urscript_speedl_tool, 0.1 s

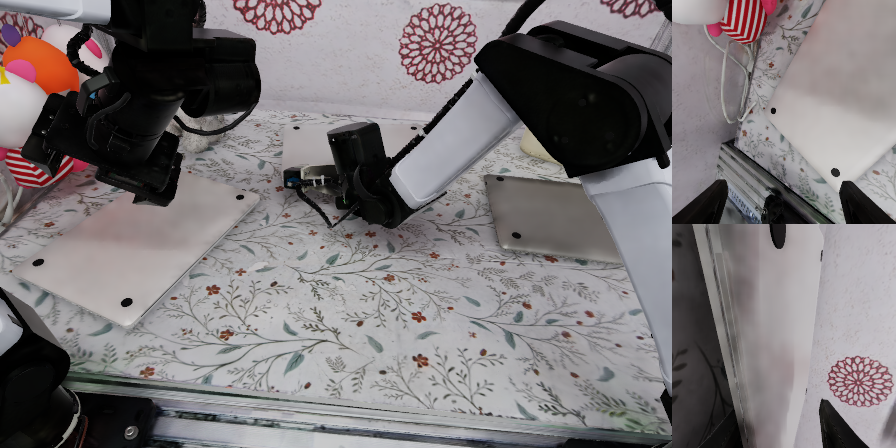R 41 391 618, -6 35 94, -3 -94 35, 49. L -249 257 364, -59 75 29, 81 56 19, 81. Camera 431, 2 65 76, 100 -4 0

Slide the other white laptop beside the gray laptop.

speedl(in_tool([0.005, -0.001, -0.012, 0.00, -0.02, -0.03]), a=5) # right
rq_move(136) # right
speedl(in_tool([0.000, 0.000, 0.000, 0.00, 0.00, 0.00]), a=5) # left
rq_move(30) # left
